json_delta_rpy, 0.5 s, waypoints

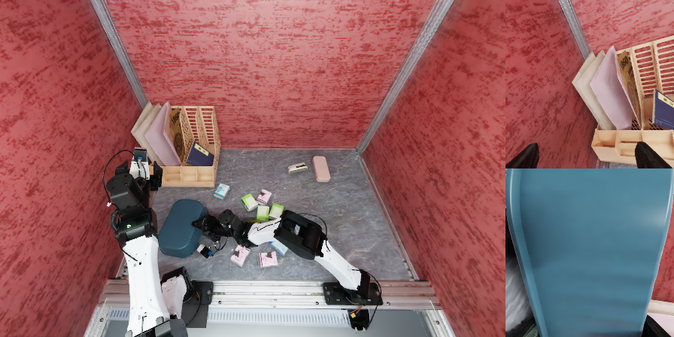R 232 287 48, 18 93 -31, 7 30 95, 71. L 306 421 377, 94 32 -10, 26 -89 -37, 72. Camera -120 59 879, 63 0 -77, 1 -100 0

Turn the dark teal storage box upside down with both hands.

{"right": {"position": {"x": -2.7, "y": 4.7, "z": -1.0}, "rotation": {"roll": 2.2, "pitch": -2.0, "yaw": 0.0}, "grip": 0.93}, "left": {"position": {"x": 10.2, "y": -19.5, "z": -22.8}, "rotation": {"roll": -4.8, "pitch": 14.6, "yaw": -5.4}, "grip": 0.82}}
